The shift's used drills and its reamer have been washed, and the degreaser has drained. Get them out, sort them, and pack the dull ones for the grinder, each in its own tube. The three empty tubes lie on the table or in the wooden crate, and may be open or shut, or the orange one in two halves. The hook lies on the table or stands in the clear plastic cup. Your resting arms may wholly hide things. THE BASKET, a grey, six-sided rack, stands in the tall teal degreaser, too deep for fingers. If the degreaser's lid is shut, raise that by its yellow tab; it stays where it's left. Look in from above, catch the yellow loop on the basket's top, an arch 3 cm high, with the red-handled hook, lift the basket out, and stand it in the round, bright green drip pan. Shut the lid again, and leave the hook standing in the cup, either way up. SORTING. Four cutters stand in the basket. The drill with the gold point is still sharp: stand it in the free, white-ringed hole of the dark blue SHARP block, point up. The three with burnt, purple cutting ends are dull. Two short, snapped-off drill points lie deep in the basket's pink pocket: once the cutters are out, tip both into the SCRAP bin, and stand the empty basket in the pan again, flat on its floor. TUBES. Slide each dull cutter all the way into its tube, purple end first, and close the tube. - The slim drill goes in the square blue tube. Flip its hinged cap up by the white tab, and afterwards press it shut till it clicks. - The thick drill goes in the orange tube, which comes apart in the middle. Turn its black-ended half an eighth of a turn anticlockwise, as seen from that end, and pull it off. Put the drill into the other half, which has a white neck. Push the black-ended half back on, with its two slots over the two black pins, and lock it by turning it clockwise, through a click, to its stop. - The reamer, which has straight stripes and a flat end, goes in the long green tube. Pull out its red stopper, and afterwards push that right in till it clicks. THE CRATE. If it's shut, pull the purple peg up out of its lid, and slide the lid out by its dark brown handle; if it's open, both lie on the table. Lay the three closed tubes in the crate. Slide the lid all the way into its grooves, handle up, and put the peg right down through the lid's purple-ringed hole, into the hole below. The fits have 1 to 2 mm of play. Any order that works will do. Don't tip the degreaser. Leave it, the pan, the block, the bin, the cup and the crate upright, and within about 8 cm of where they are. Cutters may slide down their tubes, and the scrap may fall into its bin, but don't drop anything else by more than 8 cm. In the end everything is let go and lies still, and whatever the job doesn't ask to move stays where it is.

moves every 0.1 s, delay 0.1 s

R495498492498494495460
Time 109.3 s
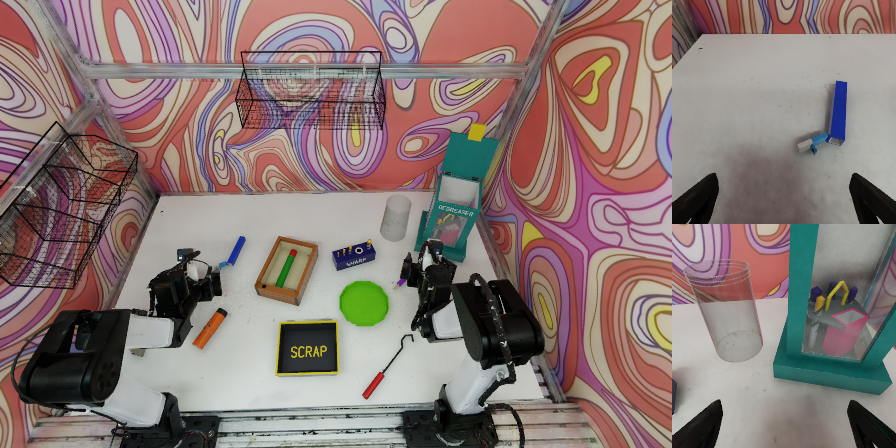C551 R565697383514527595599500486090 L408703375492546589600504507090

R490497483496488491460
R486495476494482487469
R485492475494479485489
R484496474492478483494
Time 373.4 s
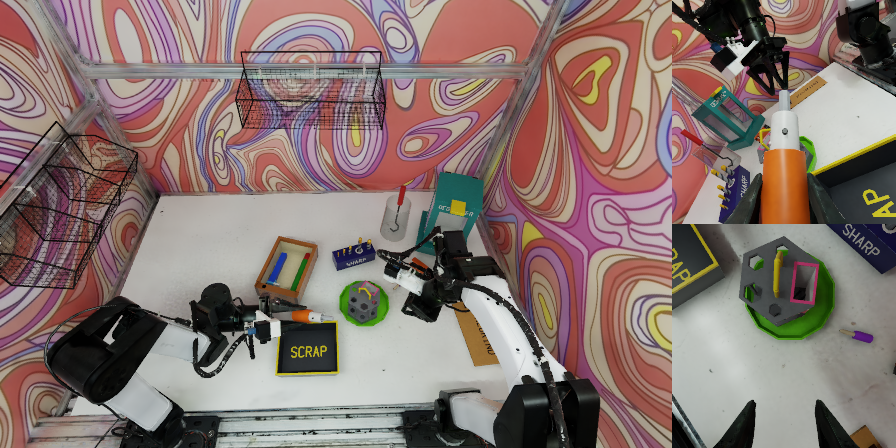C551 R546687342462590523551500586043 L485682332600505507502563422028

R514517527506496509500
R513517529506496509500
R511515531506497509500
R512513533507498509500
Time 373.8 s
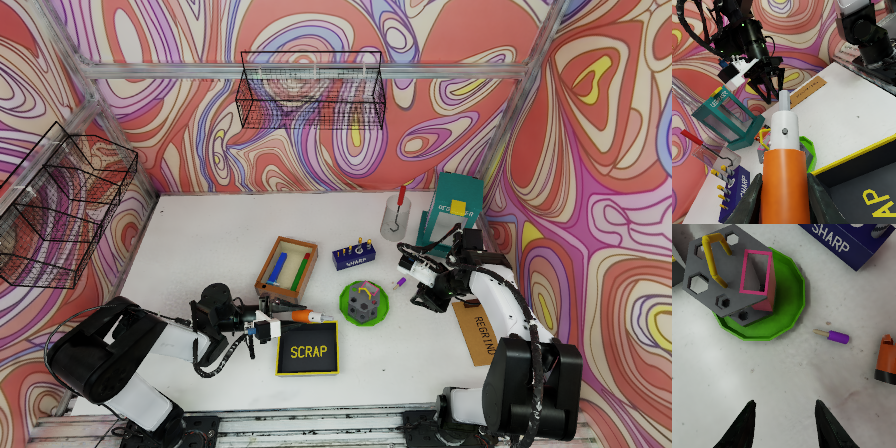C551 R554693352456586525552501585043 L485682332600505507502563422028

R512510537508498509500
R513507540509498509500
R512507540509499509500
R512508539508499509500
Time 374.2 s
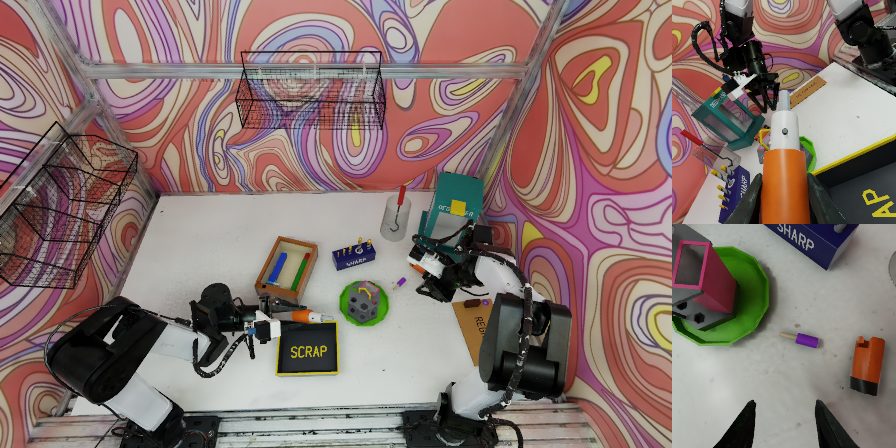C551 R560699364451582530554501584043 L485682332600505507502563422028

R512508538507499509500
R511507536507499509500
R506504525505499507500
R503503519505499507500
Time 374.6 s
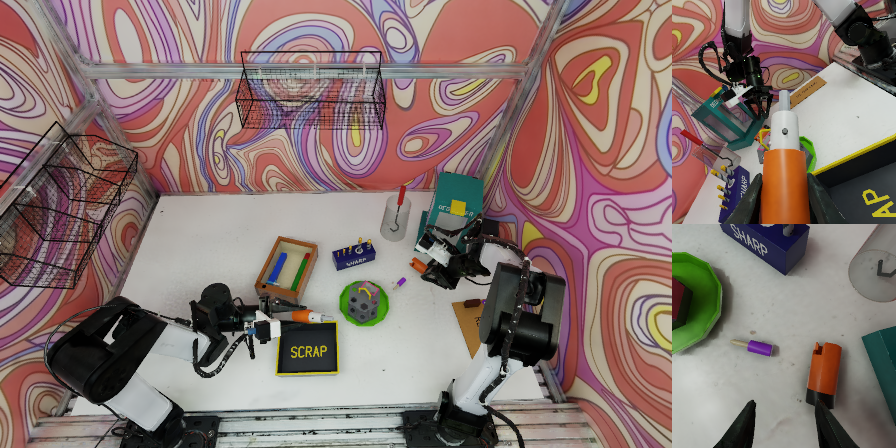C551 R566703375447577535555500584043 L485682332600505507502563422028

R502502516504499507500
R503503516503500506500
R502503514502500506500
R500502510502499505500
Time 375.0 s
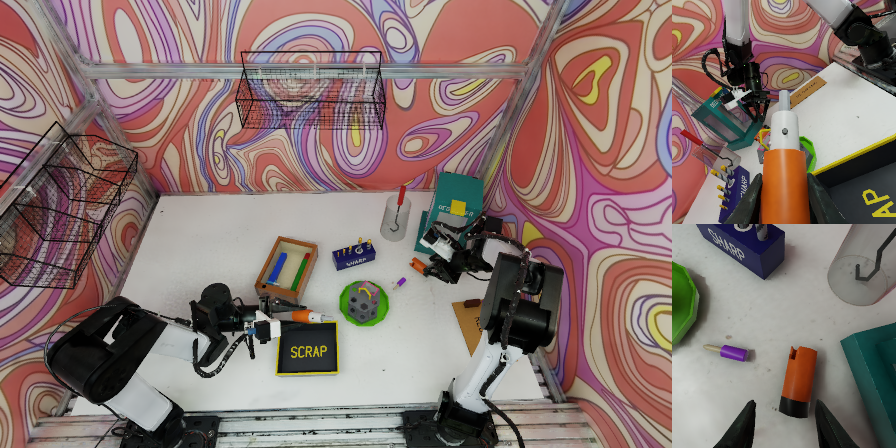C551 R568704381445574538556499583043 L485682332600505507502563422028

R499501508502499505500
R499502507501499505500
R499503506501499505500
R499503507501500505500
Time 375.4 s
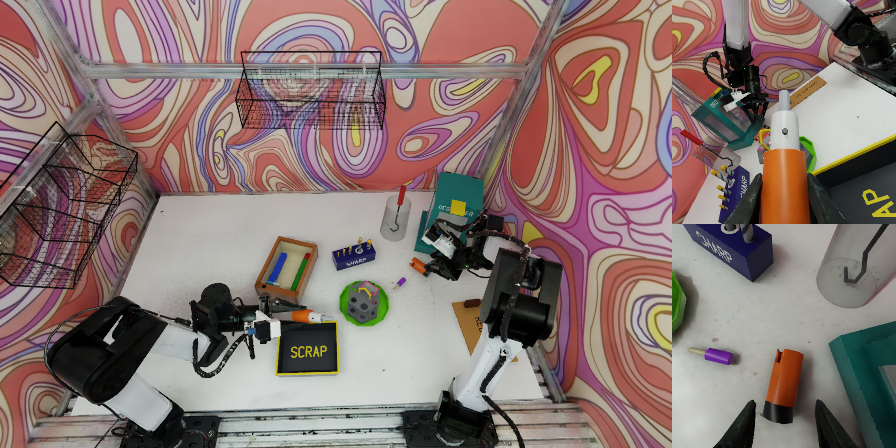C551 R569705383444573539556498583043 L485682332600505507502563422028

R499502505500500505500
R498501503500499504500
R496500501500499504500
R495500498499499504500
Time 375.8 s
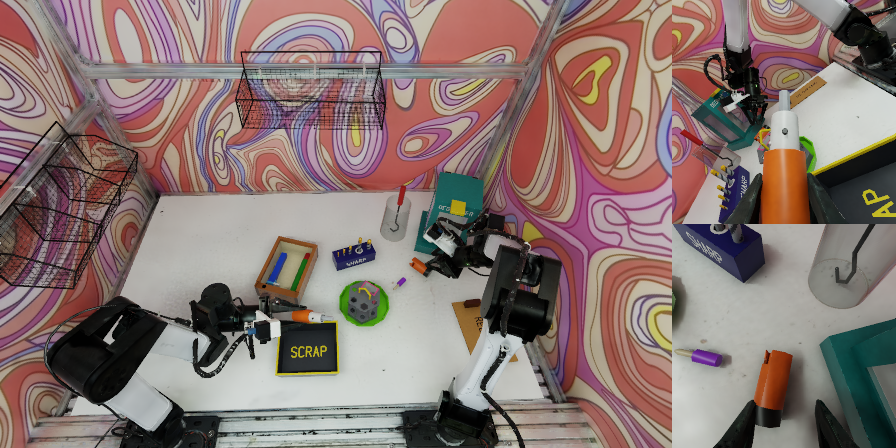C551 R571705385443572540556498583043 L485682332600505507502563422028

R495501497499499504500
R495501497499499504500
R496501497499499503500
R497501498
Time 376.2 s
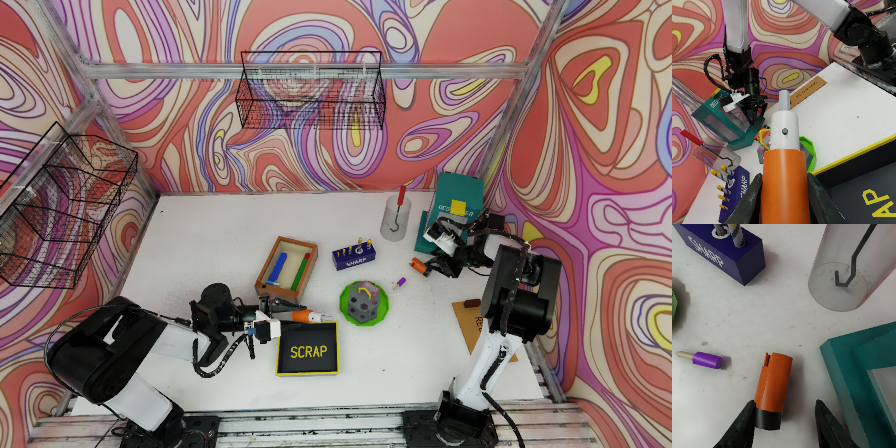C551 R570705385441571540556499583043 L485682332600505507502563422028

R498501498
R498501498
R499501498
hold
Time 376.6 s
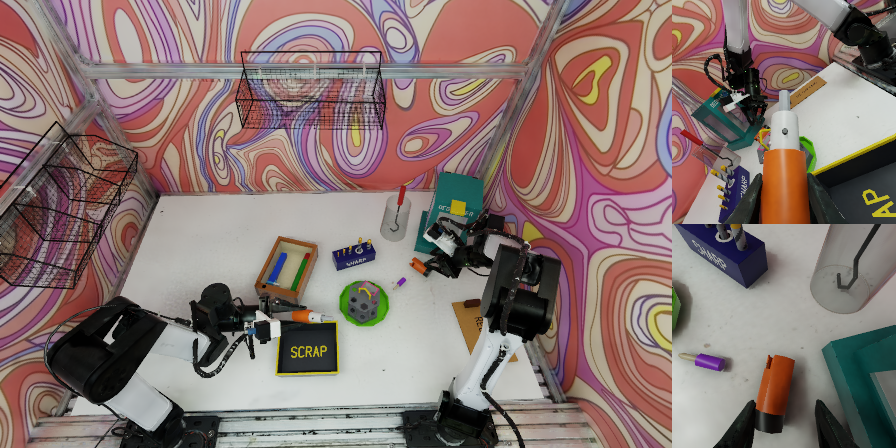C551 R569705385441570540555500583043 L485682332600505507502563422028

hold
R498506496499508500500
R497511493499516500500
R496516492499518500500
R501509501502517497500
R505502511505513496500
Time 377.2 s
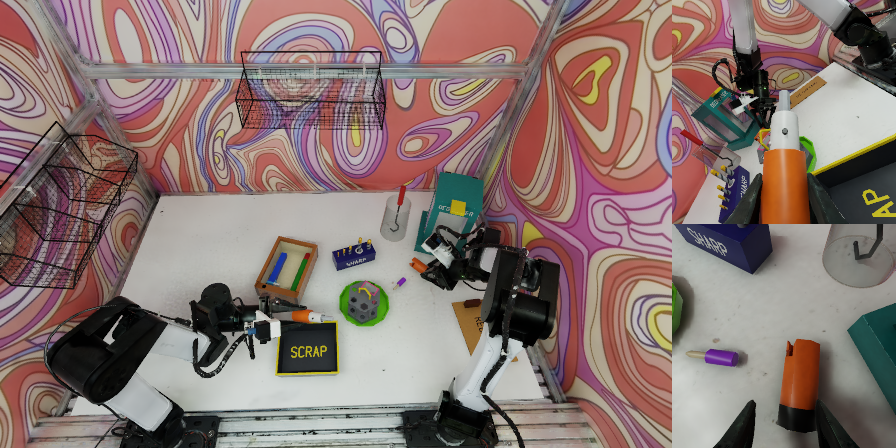C551 R568712380444570544566506575043 L485682332600505507502563422028

R504506510504509496500
R504506508503506496500
R503505508503504496500
R502507507503503496500
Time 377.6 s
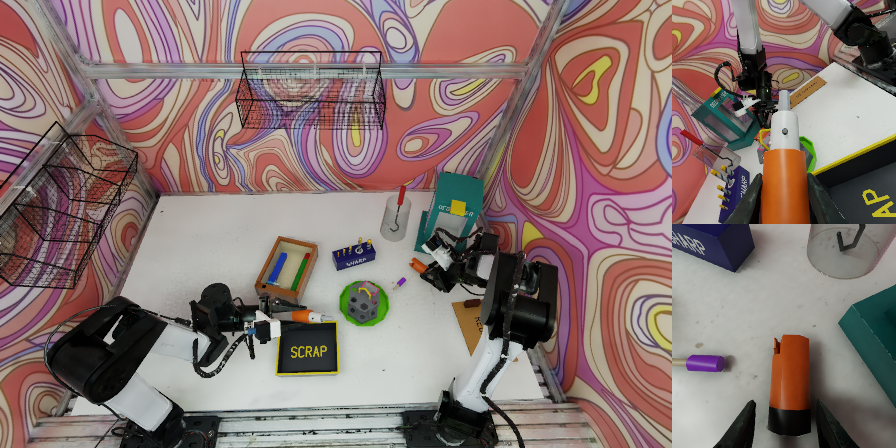C551 R569714381447570549570504571043 L485682332600505507502563422028

R501510504501502497500
R500513503500502497500
R500512503500502497500
R500508502501502497500
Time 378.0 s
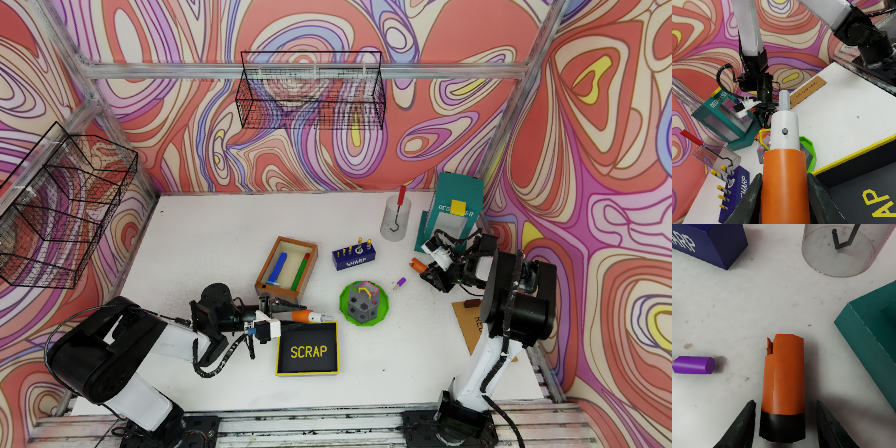C551 R569716382448570549571503571043 L485682332600505507502563422028

R500505502501501497500
R500503503501501497500
R500503503500501497500
R500503503500501497500
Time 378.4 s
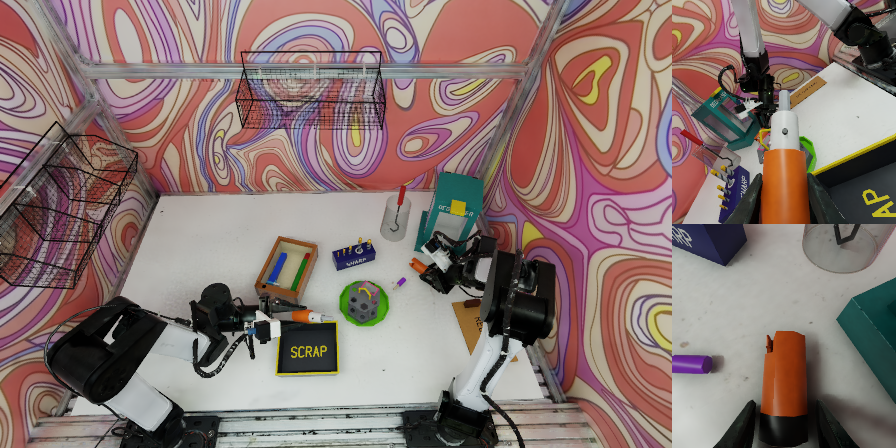C551 R569716382448570549571503571043 L485682332600505507502563422028

R500503502
R501502501500501498460
R501502500500501499460
R501502499500501500473
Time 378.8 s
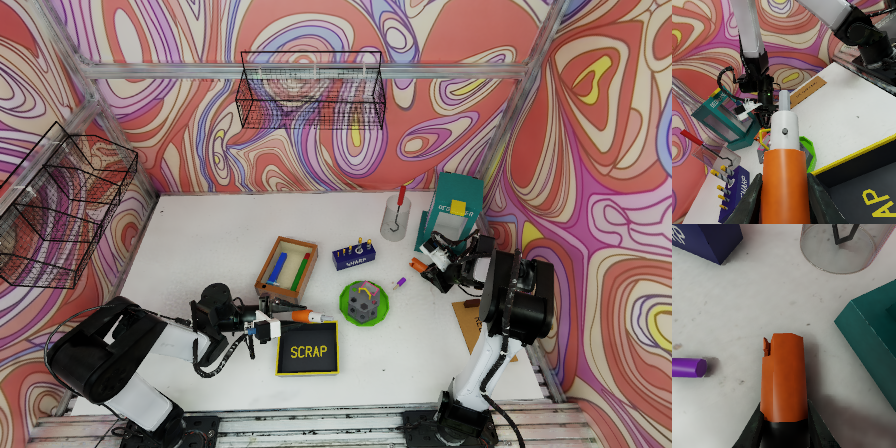C551 R569717382450570550571501570028 L485682332600505507502563422028

R501502499499501500473
R500501499499500500473
R500501498
R500501498
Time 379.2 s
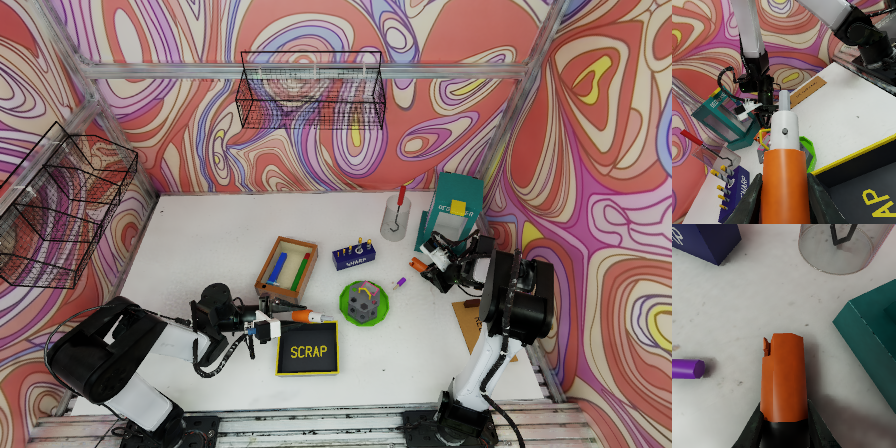C551 R569717383450570551571501570028 L485682332600505507502563422028

R500501498
R500501498
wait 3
R499480497
R498459496
R487447484498497497490
R477438478500494495490
R467441469500491494490
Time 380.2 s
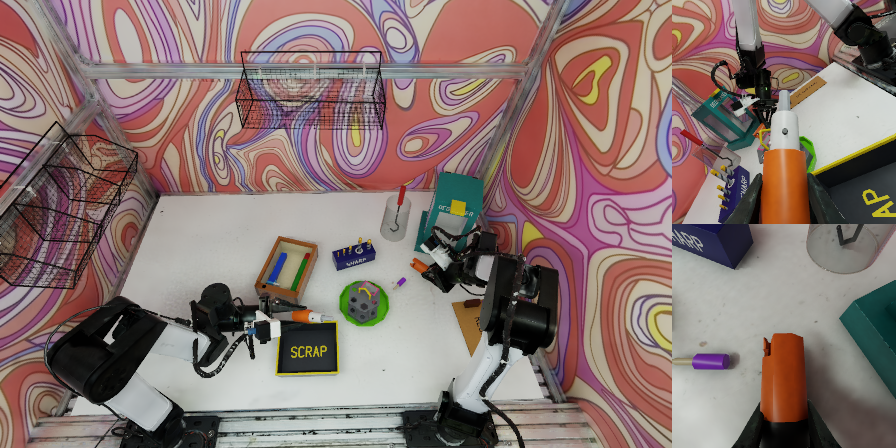C551 R566707377451574546571503571028 L485682332600505507502563422028

R463449461498490494490
R463457456495491494490
R463460453494491494490
R467466455494492495490
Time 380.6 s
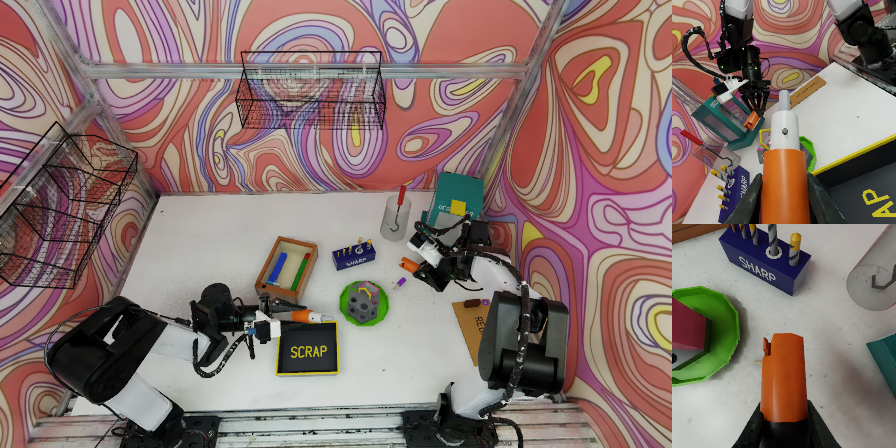C551 R554693366452579538562500579028 L485682332600505507502563422028

R471469460495494496490
R476471467496496497490
R475471470497496497490
R475469472498496497490
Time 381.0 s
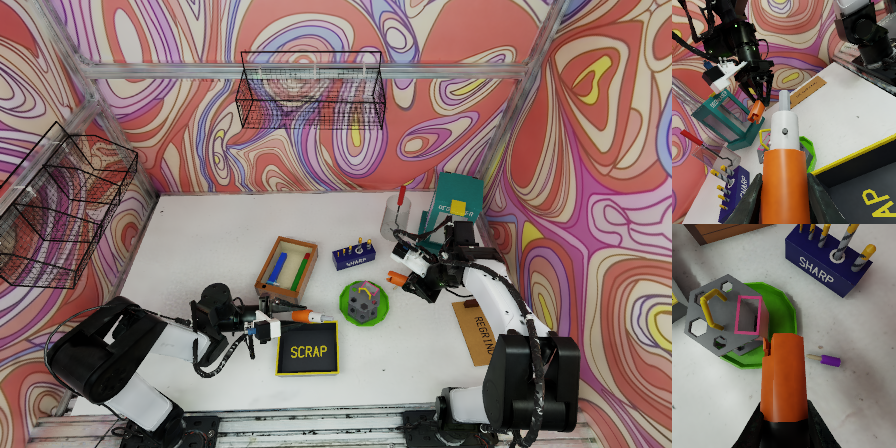C551 R543686352454585526554503584028 L485682332600505507502563422028

R474468472499496497490
R474469471499496497490
R474471470499496497490
R475473471499497497490
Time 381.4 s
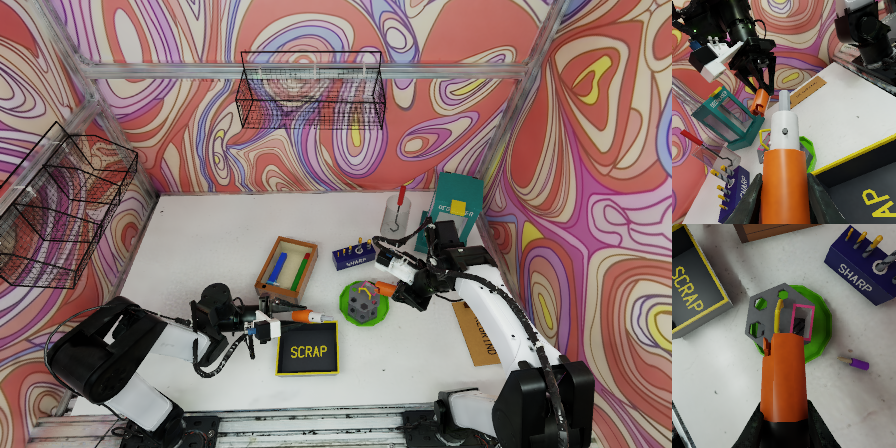C551 R535680343457588520547504588028 L485682332600505507502563422028

R475474471498497497490
R474474471498498497490
R474474471499498497490
R475474471499498498490
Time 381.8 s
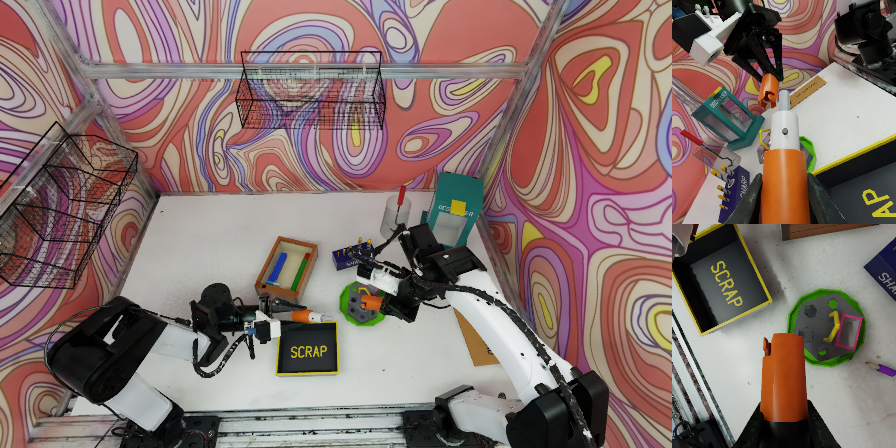C551 R526676332461592512540505592028 L485682332600505507502563422028

R478475475500500499490
R481477480500501500490
R485480484500502501490
R488482489501502501490
